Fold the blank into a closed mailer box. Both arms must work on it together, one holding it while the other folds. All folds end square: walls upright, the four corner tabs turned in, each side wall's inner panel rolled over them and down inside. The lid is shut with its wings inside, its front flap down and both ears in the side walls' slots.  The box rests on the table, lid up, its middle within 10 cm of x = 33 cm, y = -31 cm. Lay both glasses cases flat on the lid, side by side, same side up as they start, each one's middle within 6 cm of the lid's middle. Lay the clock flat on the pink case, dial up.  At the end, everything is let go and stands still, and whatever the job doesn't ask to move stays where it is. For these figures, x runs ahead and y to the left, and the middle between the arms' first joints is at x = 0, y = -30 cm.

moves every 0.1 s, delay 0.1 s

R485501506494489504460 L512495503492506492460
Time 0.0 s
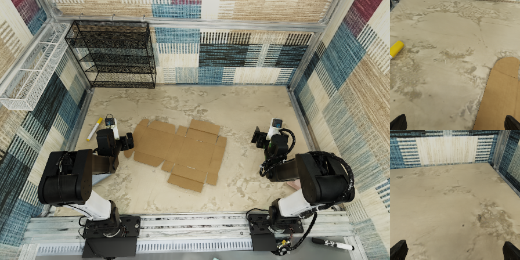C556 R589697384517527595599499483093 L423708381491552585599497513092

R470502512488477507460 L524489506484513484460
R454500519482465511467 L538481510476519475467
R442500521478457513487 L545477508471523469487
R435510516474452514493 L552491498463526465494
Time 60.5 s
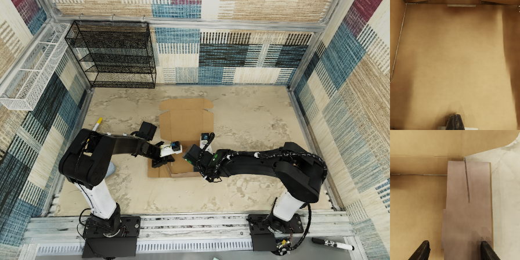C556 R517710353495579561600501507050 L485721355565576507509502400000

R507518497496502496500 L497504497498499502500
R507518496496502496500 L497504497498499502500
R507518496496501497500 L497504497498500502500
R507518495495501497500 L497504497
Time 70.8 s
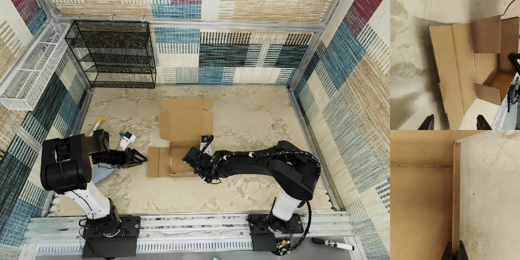C556 R519715352498581559600498505005 L454714350579559517560421492040

L499494507496490492500
L501492509501495494500
L501491508502497494500
L501491507503498495500
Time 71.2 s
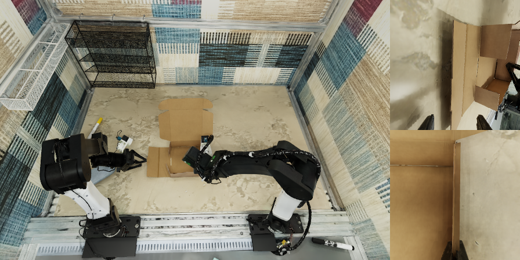C556 R519715352498581559600498505005 L453715350580557519558418504040

L501491507503498495500
L500492506503498496500
L500494505502499497500
L500496503
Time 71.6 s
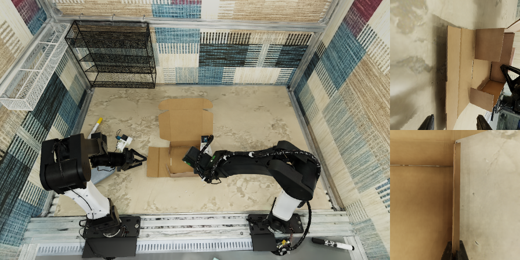C556 R519715352498581559600498505005 L454713351581554521554416504040

L500498502
L499499502
L499499502
L499500502
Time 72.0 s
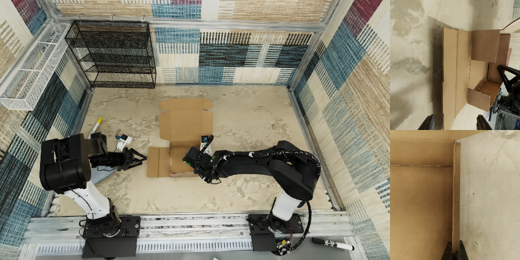C556 R519715352498581559600498505005 L454713351582553522553415504040

hold
hold
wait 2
L505492506501496501500
L511483512501493501500
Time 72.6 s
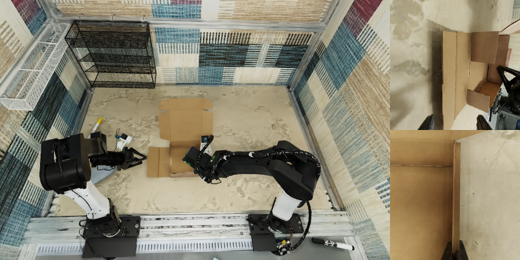C556 R519715352498581559600498505005 L454712352582553522553415504040

L525484507502493502500
L537489499502494501500
L544499489500495501500
L545502488500495501500
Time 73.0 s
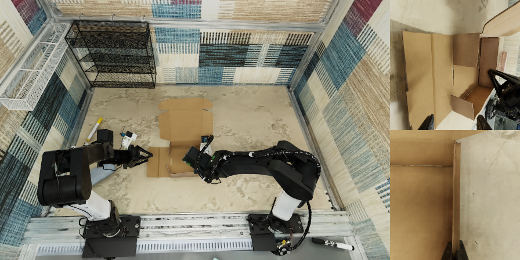C556 R519715352498581559600498505005 L463708351582552525553415503040

L540503493501497501500
L536503497502497501500
L526503504503496501500
L519502507503495501500
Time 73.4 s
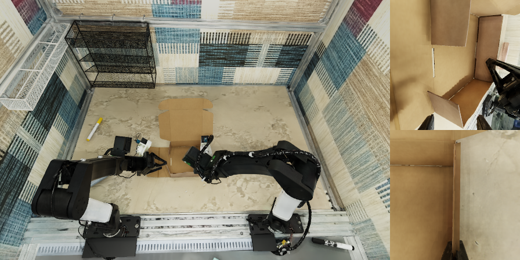C556 R519715352498581559600498505005 L477710344583552520553415504040

L514502508503495502500
L513504504502497502500
L508510489499503503500
L502514477496508503500
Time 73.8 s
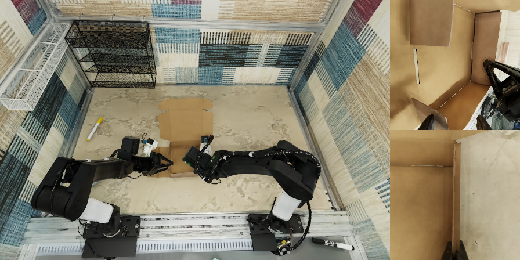C556 R519715352498581559600498505005 L483710344583553519553415504040

L483507478498508503500
L467500480501509502500
L448491502504503500500
L440483521508499499500
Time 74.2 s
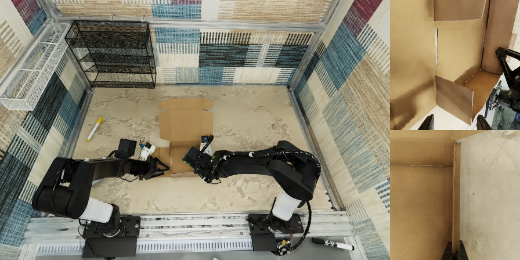C556 R519715352499581559600498505005 L476713340582555514555417506040

L445487526508500499500
L454497519506501500500
L471509505502503499500
L481514498499502498500
